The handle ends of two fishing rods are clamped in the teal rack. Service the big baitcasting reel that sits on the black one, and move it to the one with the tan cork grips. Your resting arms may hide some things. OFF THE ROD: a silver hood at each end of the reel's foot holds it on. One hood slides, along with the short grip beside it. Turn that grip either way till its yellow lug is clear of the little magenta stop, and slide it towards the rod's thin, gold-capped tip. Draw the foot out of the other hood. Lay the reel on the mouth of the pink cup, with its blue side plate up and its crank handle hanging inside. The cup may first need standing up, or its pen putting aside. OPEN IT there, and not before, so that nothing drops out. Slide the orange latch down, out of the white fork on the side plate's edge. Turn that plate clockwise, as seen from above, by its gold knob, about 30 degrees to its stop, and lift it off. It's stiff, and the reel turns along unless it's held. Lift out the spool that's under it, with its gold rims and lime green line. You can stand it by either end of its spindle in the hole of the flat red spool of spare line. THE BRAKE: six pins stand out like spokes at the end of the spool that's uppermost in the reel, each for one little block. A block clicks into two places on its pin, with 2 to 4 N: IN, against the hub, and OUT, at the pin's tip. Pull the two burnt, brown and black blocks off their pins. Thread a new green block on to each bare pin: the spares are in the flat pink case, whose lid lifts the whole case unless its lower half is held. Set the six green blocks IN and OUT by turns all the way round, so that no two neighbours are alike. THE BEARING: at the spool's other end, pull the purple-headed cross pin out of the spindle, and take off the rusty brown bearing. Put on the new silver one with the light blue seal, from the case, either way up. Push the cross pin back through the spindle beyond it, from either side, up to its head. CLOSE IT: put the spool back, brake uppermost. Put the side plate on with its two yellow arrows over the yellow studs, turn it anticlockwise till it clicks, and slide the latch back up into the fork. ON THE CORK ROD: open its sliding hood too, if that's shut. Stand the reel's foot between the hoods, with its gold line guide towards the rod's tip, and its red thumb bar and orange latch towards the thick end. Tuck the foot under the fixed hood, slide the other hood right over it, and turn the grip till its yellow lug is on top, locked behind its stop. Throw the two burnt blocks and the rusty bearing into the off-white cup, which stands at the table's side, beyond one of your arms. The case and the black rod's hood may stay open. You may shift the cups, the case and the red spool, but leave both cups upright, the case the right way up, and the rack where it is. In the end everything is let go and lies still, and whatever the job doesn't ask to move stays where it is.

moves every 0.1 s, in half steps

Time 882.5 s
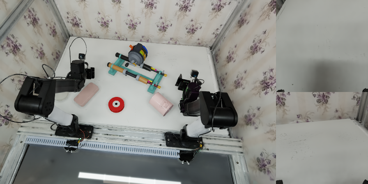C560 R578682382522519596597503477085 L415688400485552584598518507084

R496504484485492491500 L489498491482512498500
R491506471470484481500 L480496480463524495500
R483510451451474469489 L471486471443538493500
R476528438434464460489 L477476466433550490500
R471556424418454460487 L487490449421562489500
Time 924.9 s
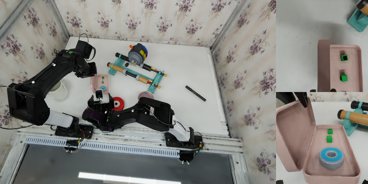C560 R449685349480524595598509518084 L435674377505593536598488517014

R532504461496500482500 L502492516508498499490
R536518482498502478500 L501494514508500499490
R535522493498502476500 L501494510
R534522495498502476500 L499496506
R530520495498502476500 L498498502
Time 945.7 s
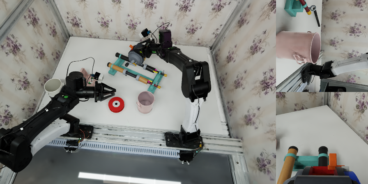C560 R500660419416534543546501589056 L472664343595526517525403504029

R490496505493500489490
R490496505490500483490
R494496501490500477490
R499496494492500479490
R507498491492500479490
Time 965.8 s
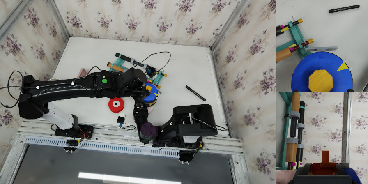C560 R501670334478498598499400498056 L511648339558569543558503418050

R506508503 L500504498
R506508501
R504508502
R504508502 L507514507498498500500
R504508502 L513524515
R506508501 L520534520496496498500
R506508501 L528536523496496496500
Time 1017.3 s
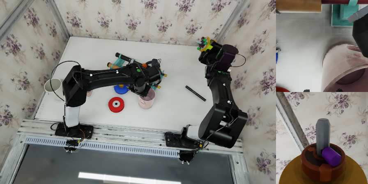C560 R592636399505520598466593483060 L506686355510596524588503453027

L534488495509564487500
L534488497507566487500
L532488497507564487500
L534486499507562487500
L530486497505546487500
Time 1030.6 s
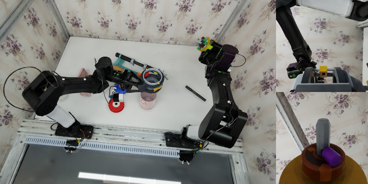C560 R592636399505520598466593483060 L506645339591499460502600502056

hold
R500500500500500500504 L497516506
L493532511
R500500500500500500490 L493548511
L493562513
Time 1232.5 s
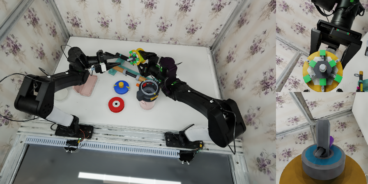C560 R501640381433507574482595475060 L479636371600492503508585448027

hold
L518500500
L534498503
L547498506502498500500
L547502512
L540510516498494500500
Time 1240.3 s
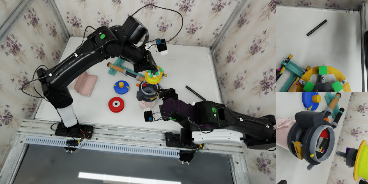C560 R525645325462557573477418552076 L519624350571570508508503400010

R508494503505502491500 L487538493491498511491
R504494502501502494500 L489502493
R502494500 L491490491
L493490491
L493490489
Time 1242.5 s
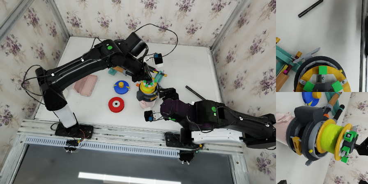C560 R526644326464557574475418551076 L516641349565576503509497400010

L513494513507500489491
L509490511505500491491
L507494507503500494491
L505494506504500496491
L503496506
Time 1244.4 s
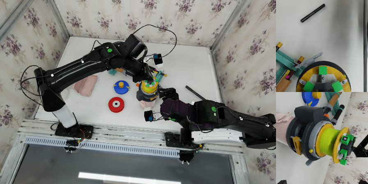C560 R526644326464557574475418551076 L517642350569572505508499400010

L502518500
L502520498
L504516498
L504514496
L502514496
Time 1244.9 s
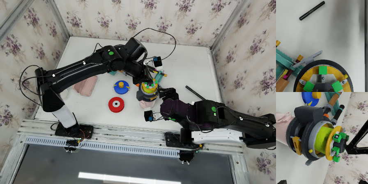C560 R526644326464557574475418551076 L517646350568573505508499400010

L502516498
L502514500
L502516500
L502516500
L502514500
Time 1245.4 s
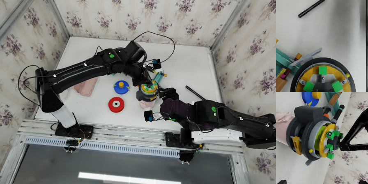C560 R526644326464557574475418551076 L517650350568573505508498400010

L504512500
L504510502
L504510502
L504512500
L504514500
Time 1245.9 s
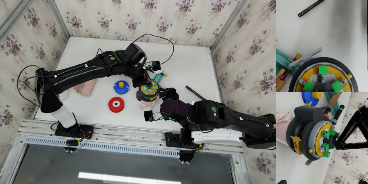C560 R526644326464557574475418551076 L517652350569573505508499400010

L502516500
L502518500
L502518500
L502516498
L502518498
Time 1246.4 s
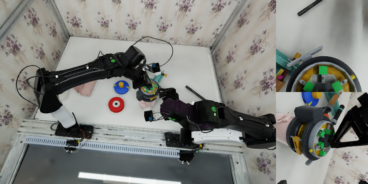C560 R526644326464557574475418551076 L517655350569572505508499400010

L500520498
L502520498
L502514498
L502508498
L500506498
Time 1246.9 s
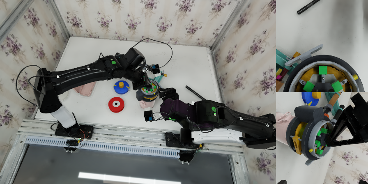C560 R526644326464557574475418551076 L517657350569572505508499400010

L500506498
L500506498
L500506498
L500504500
L500504500
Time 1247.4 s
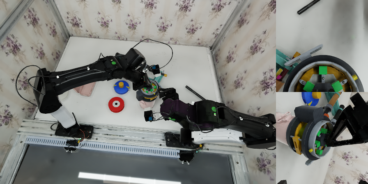C560 R526644326464557574475418551076 L517657350569572506509500400010

L500504500
L500504500
L500504500
L500504500
L500504500
L500504500
L500504500
L500504500
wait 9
L500504500500502500514
hold
hold
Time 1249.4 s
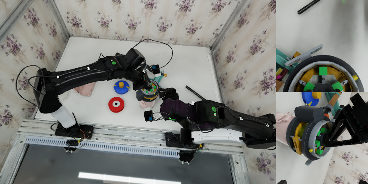C560 R526644326464557574475418551076 L517657350569572506509500400022

L500502500500502500490
L500502500500500498490
L500500498500500498494
hold
hold
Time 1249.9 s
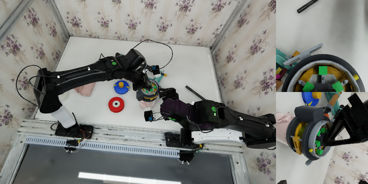C560 R526644326464557574475418551076 L517658350569573506509500400013

L500496500
L500496500500500498511
L500496500500500500511
L500494498500500500507
L500494500
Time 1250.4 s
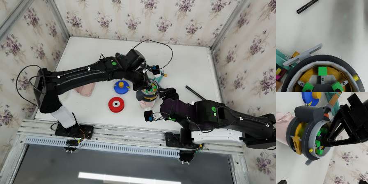C560 R526644326464557574475418551076 L517658349569572506509499400023

L498494500
L498494500
L500494500
L500494500
L490466501
L482438502
L447442517498482502506
L413466532497464506506
L380520548493448513510
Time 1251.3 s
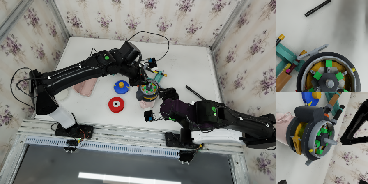C560 R526644326464557574475418551076 L511649352569571512517500401030

L369564557492436517507
L371602559488434519509
L382610566492432517506
L394606568497434510509
L402600568501438508506
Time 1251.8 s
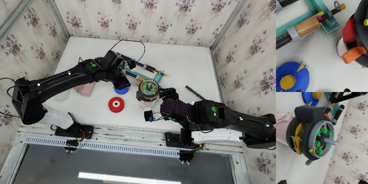C560 R526644326464557574475418551076 L485669361551581528553496415044

L412600565505442506507
L418600564504446504505
L439586558506456501505
L459570554508464501500
L489554551510478499500
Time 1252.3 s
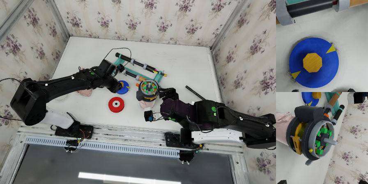C560 R526644326464557574475418551076 L472687368539584539574497433052

L504552546508486499500
L503536534506490499500
L498522522506492499500
L491512515506492501500
L489512511504492504500
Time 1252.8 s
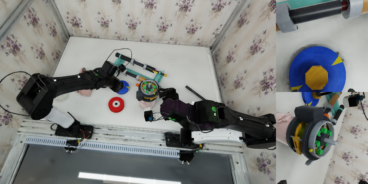C560 R526644326464557574475418551076 L474691372539582542576498435052

L487514507502492504500
L486514505500494504500
L488514503500496504500
L492510503
L496508500
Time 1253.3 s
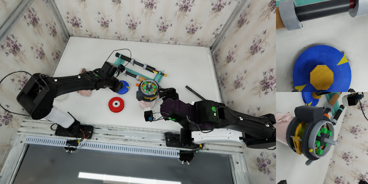C560 R526644326464557574475418551076 L473692373537582544577500436052

L498504500
hold
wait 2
L505510506
L509520511
L511528515498498500500
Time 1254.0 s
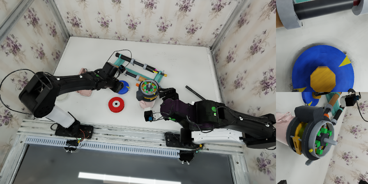C560 R526644326464557574475418551076 L473695374535583543577500437052

L516526519
L516520521
L518516522
L516504519504500496500
L513494515506500495500
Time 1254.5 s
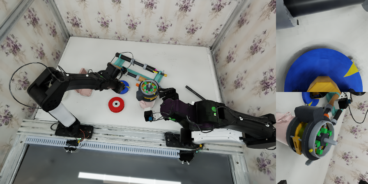C560 R526644326464557574475418551076 L475701376535584543578500437052

L509490509
L507490507
L507492505
L507494505
L504494504
L504494504
L504494504
L504494504
L504494504
L504494504
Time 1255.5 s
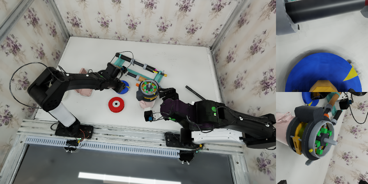C560 R526644326464557574475418551076 L475700377536583544578500437052

L502496502
hold
hold
hold
L500500500500500500466
L500500500500500500466
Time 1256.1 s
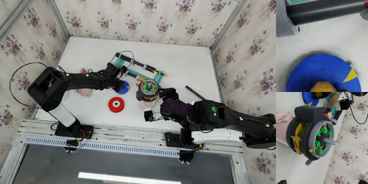C560 R526644326464557574475418551076 L476700377536582544578500437033

L500500500500500500482
L500500500498500500490
L500500500500500500489
L500500500500500500489
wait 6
L500478498
L500452498
L503422490500504500490
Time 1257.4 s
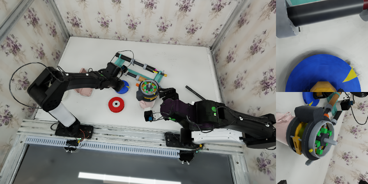C560 R526644326464557574475418551076 L476697377535583543578500437030

L508396481502508498490
L509374463500516498490
L507370447498522502490
L510370433494528505490
L507374425493532507490
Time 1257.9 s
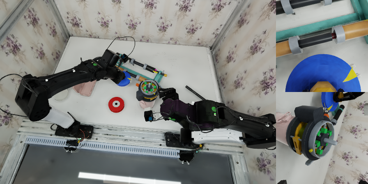C560 R526644326464557574475418551076 L479671375542580544573499432030

L511380423493536509490
L516386420493538511490
L530390415493544511490
L540396414493548509490
L547418421491550511490
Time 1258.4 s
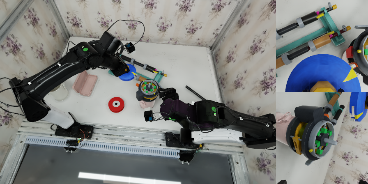C560 R526644326464557574475418551076 L488642364552578535556500417030

L551442427489550513490
L550466435489546513490
L547478441491544511490
L565496446493548511490
L588508451495552509490
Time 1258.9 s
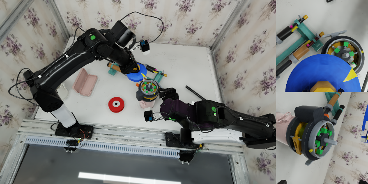C560 R526644326464557574475418551076 L502633356556581518532499405030

L600530458497554506490
L597548465496550504490
L564550472496538502490
L542540478500528498490
L522516482501518494490
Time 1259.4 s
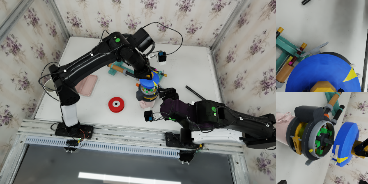C560 R526644326464557574475418551076 L516643353554584503511497401030

L515506485501514494490
L511496487501510494490
L509492487501510494490
L507494485502508496490
L507494485502508496490
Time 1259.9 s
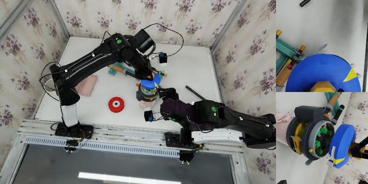C560 R526644326464557574475418551076 L517643353555583502508497400030

L505496487502506496490
L501496492
L498494496
L498488496
L498488498
